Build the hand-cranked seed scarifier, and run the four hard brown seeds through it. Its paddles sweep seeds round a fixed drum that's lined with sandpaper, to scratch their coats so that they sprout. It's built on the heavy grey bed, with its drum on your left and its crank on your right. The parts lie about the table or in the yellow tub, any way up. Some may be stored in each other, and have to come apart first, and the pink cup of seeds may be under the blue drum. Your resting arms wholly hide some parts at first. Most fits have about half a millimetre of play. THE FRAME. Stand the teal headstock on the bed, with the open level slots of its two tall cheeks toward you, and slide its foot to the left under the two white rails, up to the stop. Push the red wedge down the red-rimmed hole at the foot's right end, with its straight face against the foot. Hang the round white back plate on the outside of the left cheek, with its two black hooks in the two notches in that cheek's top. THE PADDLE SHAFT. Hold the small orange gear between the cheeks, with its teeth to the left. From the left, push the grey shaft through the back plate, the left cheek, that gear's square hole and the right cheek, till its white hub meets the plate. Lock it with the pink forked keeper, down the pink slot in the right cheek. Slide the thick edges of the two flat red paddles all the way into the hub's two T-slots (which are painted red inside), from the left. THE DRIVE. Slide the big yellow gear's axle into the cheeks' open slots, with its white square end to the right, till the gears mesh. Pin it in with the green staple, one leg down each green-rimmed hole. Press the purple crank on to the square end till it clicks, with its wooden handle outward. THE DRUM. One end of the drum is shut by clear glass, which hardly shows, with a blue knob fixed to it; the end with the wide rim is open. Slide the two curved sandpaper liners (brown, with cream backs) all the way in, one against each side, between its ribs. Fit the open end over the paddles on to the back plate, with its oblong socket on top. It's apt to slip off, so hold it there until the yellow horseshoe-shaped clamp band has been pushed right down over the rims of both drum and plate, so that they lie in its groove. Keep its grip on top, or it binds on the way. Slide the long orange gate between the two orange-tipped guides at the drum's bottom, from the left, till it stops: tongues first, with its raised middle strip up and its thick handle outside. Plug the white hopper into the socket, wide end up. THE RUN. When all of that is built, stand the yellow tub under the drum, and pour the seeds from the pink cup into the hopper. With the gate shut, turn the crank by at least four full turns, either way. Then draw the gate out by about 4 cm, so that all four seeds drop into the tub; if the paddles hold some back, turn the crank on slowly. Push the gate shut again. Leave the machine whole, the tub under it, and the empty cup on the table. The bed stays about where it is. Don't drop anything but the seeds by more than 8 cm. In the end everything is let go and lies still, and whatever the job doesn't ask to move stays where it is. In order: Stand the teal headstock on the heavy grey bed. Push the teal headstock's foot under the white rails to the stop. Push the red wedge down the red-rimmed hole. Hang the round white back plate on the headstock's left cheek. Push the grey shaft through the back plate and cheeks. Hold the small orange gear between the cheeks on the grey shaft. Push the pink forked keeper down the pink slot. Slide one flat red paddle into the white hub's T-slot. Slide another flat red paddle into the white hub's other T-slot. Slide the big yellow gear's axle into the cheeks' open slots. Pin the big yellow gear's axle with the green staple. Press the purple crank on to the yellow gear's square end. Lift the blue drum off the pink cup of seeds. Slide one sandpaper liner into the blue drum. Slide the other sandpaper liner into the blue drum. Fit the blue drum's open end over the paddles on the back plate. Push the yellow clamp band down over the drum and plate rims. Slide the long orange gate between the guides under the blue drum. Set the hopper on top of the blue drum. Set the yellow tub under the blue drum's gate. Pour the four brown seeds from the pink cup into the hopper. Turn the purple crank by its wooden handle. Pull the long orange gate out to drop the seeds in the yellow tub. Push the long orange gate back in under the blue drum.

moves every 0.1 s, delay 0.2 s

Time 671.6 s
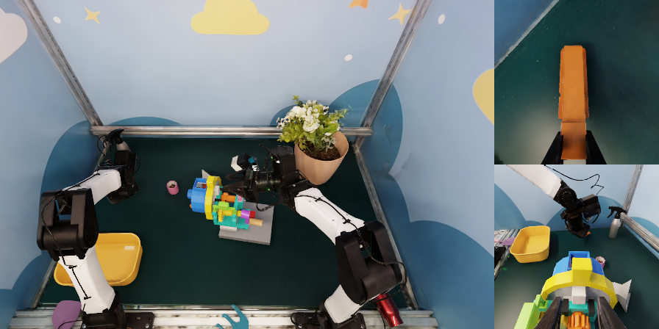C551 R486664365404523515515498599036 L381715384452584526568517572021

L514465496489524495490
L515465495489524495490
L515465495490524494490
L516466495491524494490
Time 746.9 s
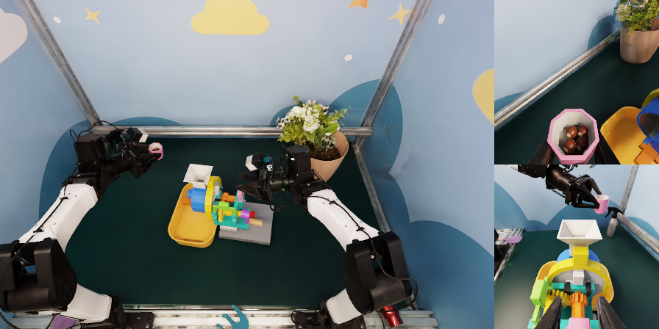C551 R496662363404523515515498599037 L430657390563532571570516430037

L536472464498512515490
L532478466499511515490
L519491473498507512490
L515501476498507511490
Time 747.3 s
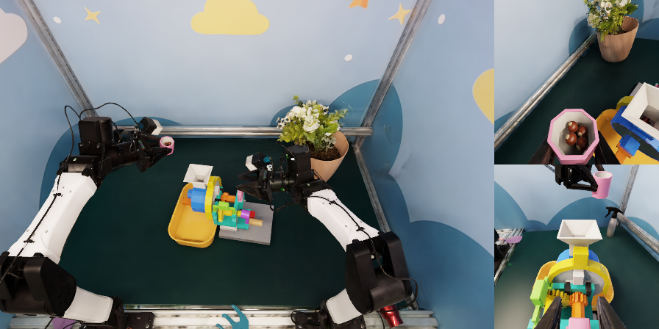C551 R496662363404523515515498599037 L442645384568539562558523422037

L513507479499506511490
L510505483499505509490
L512504485501506508490
L509503487502505507490
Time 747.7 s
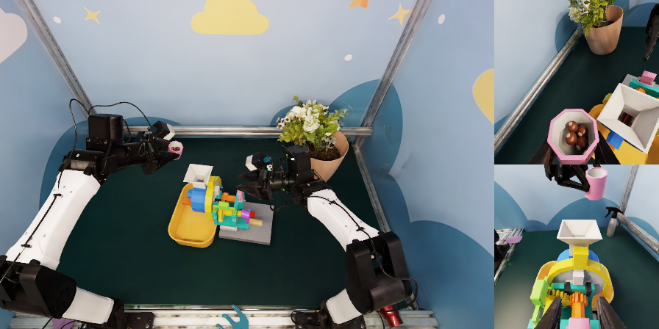C551 R496662363404523515515498599037 L450644378568548555548528417037

L509505488502505506490
L507504489501504505490
L505504491501503504490
L504504491500503504490
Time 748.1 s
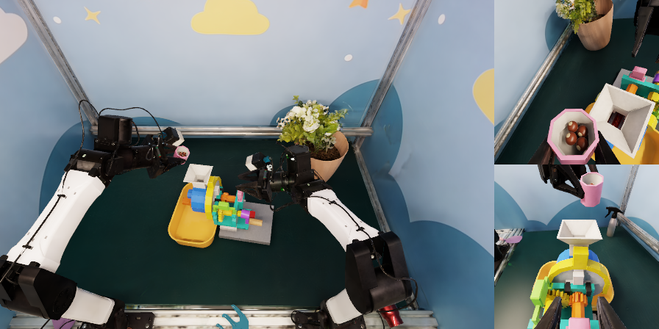C551 R496662363404523515515498599037 L454645375568552552541532415037

L505505490500503504490
L505506490500504504490
L505506491500504504490
L503505492500503504490
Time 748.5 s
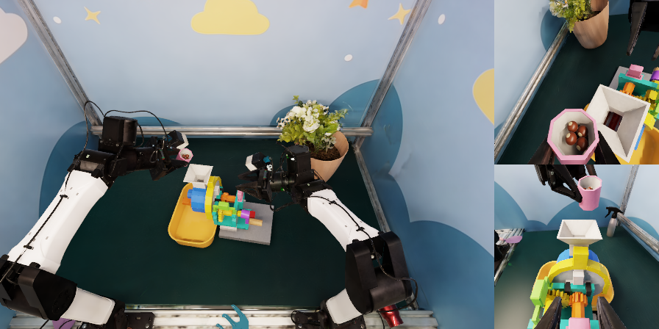C551 R496662363404523515515498599037 L456646374567553551539533414037

L502505493500502503490
L500504494
L499503495
L499502495
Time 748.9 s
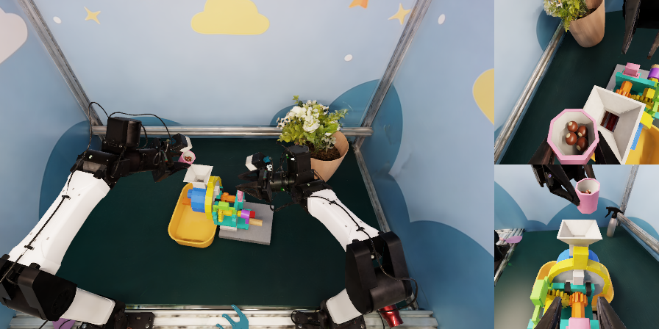C551 R496662363404523515515498599037 L458647373567555550535535413037

L499502494
L499502494
L499502495
L499502495
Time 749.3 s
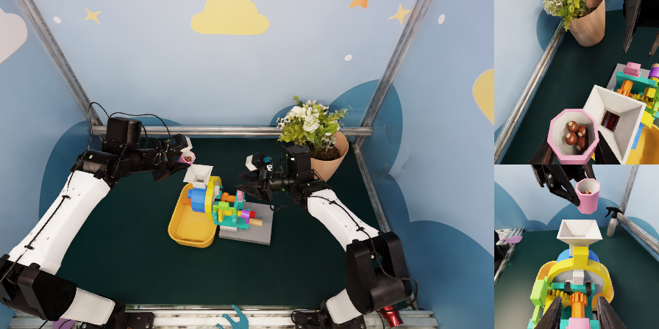C551 R496662363404523515515498599037 L458647373567555550535536413037

L499500496
L500498496
L500496497
L500496498
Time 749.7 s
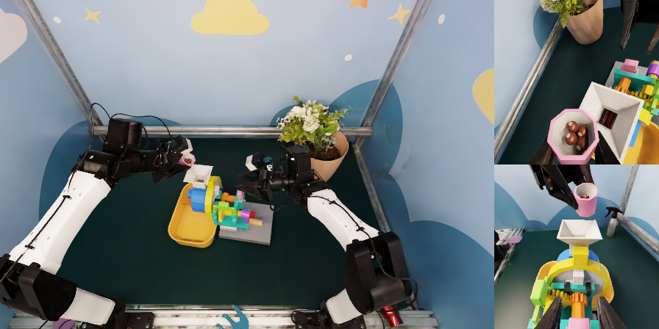C551 R496662363404523515515498599037 L457649372566557549534535413037

L500497498
hold
hold
hold
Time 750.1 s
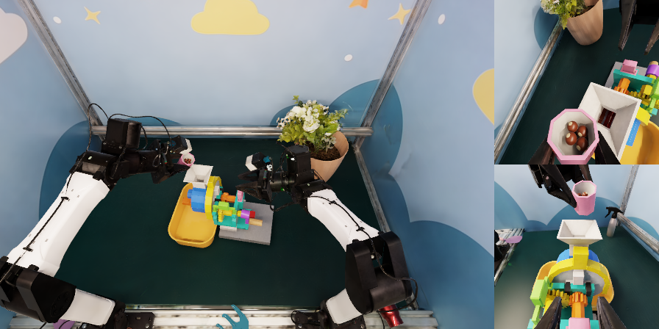C551 R496662363404523515515498599037 L457648371566556549534536413037

hold
L501500501501500504490
L500500501503500508490
L500500501505500515490
L498498503508499520490
L496498506510498524490
L494505508509497526490
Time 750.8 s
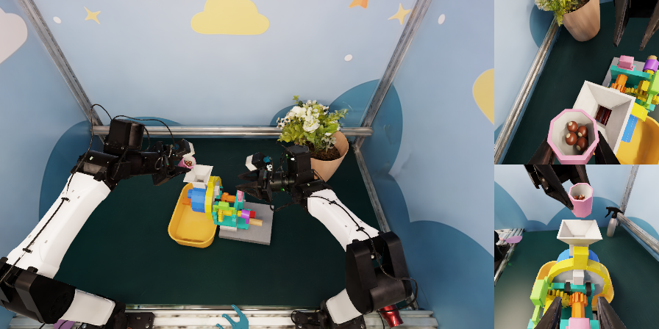C551 R496662363404523515515498599037 L458649370565559548531538413037

L492509509508496527490
L491511510507496528490
L491509510508496527490
L491508510508496526490
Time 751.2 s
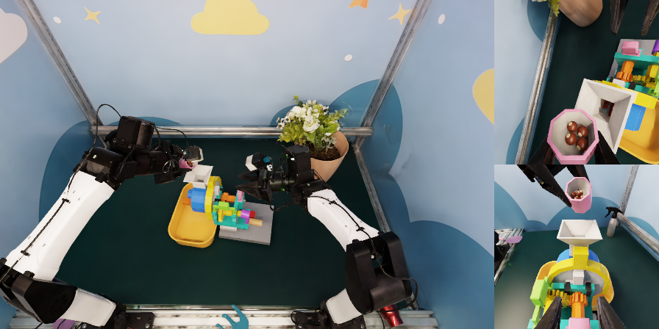C551 R496662363404523515515498599037 L459647369551567555518553417037

L491508509509495525490
L492506510509495525490
L492505510509495525490
L492504511509495525490
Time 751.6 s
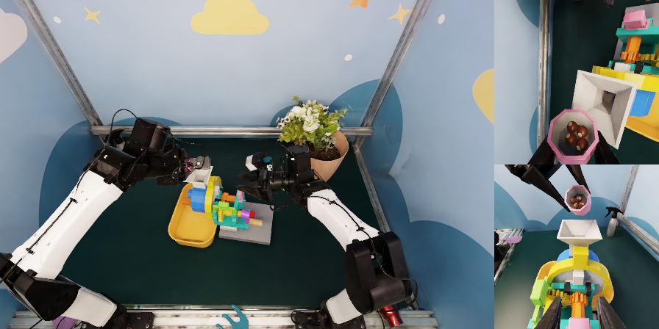C551 R496662363404523515515498599037 L459649369535572560505562422037

L492503511509495523490
L492502510508495521490
L492500510508495518490
L493499510507496517490
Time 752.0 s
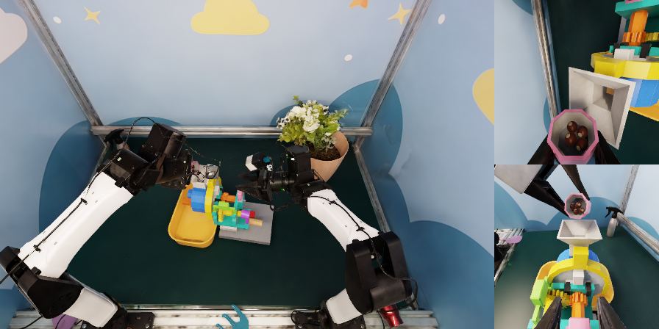C551 R496662363404523515515498599037 L460650369520573565491567426037

L494499509507496516490
L495500509507496515490
L496500508507496515490
L496501508506496515490
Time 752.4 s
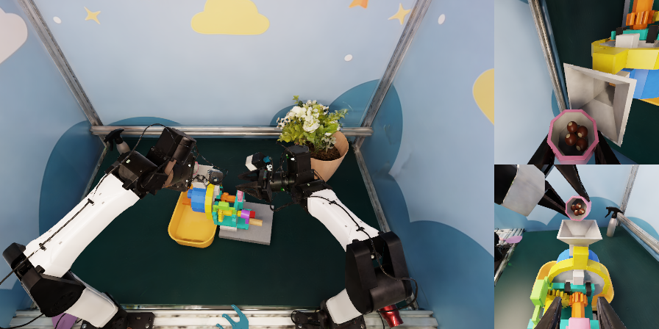C551 R496662363404523515515498599037 L459650369511572568483569430037

L496502508506496516490
L496503508506496516490
L496501507506496516490
L496500507507496516490
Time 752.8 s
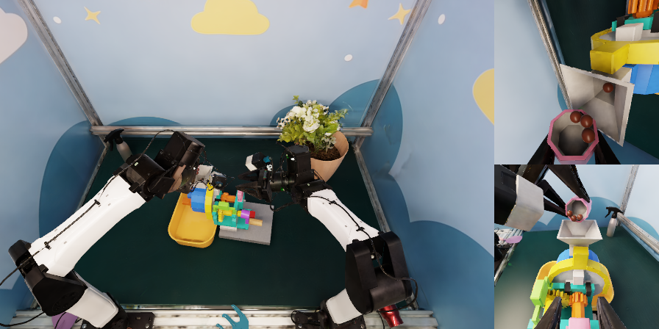C551 R496662363404523515515498599037 L460650369502569572474570434037

L496500507507496517490
L496500507507496517490
L496500507507495517490
L496500507507495518490
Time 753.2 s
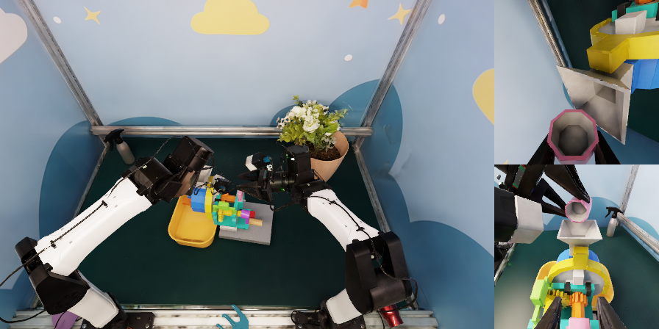C551 R496662363404523515515498599037 L461650369495565576466570438037

L496500506507495518490
L496499506507496518490
L495497505507496517490
L495498505507496517490
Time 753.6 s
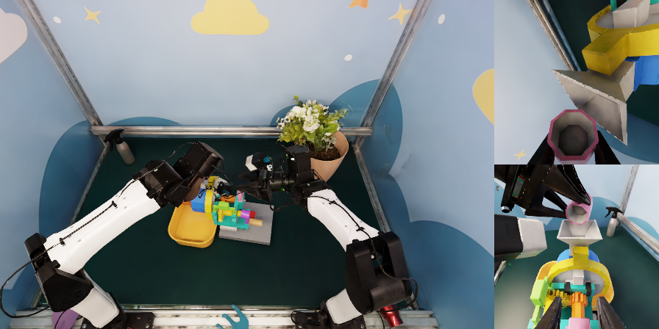C551 R496662363404523515515498599037 L462650369487560579457568441037

L495499506505495514490
L495501506504496510490
L495502506503496508490
L495500505503496506490
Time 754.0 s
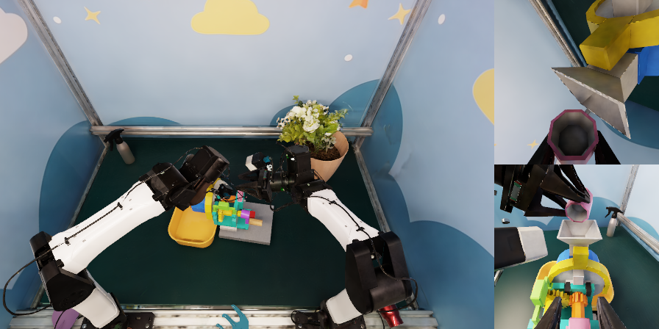C551 R496662363404523515515498599037 L462649369481555581450566444038

L494500506501496501490
L492500507499496497490
L493500506497496490490
L493500505495497484490
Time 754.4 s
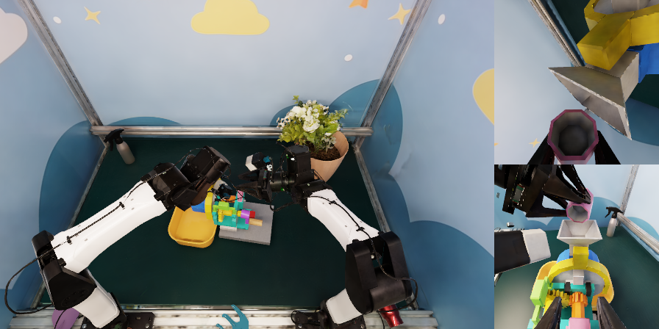C551 R496662363404523515515498599037 L462649369480555581449565444037

L494497504494497480490
L495493503493498477490
L496488501494498475490
L496485499494499473490
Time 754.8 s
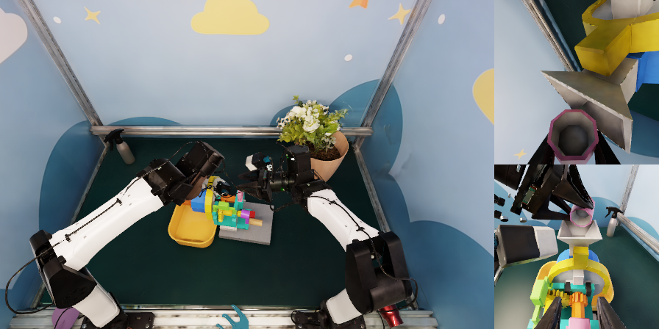C551 R496662363404523515515498599037 L460652371485562577458566438037

L497484498493499472490
L498485498493499472490
L500485499492499471490
L501486498492500471490
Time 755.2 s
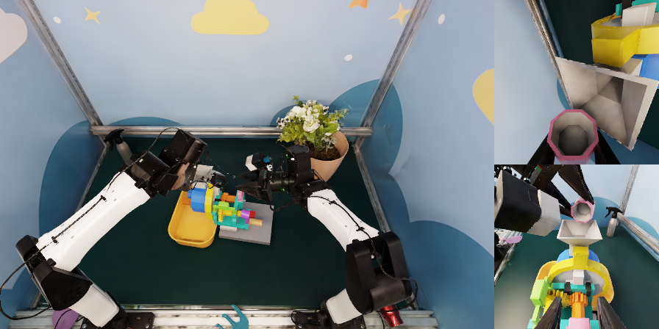C551 R496662363404523515515498599037 L458651371499570571475569432037

L502485498492500471490
L504483497493501471490
L505482497493501471490
L506481498493501471490
